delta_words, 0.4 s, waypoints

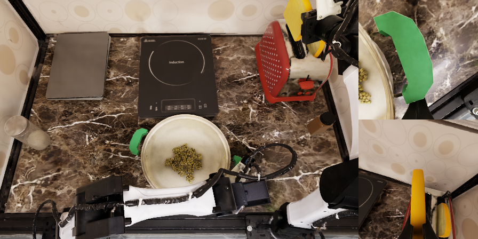R 335 500 519, -12 46 88, 96 -17 22, 11. L 145 782 115, 24 94 26, 80 -3 -60, 0. Camera 847, -1 92 40, 100 1 0

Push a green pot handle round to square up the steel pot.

R right 42 down 20 away 20 tipnear 9 cw 11 tipleft 9 close 1 L right 9 away 36 tipaway 1 ccw 10 tipleft 2
